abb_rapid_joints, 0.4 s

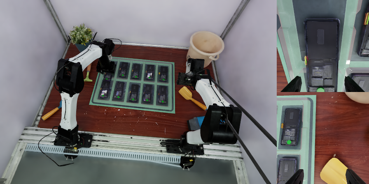R joints -1 82 55 -27 -1 2, 370 -309 122, 55 -1 -83, -4 -100 -2, 62. L joints -17 128 109 -68 -1 -15, 428 175 62, 5 0 -100, -5 -100 0, 63. Camera -147 -45 872, 48 1 -88, 6 -100 2
T_ROB_R: MoveAbsJ [-1.1,81.5,55.0,-27.1,-0.6,1.8], vmax, fine, tool0;
T_ROB_R: g_MoveTo 62.4;
T_ROB_L: MoveAbsJ [-17.5,127.5,108.5,-67.7,-0.8,-14.9], vmax, fine, tool0;
T_ROB_L: g_MoveTo 63.3;

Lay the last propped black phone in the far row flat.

T_ROB_R: g_MoveTo 62.2;
T_ROB_L: MoveAbsJ [-17.3,127.9,105.9,-63.9,-0.6,-14.6], vmax, fine, tool0;
T_ROB_L: g_MoveTo 67.9;
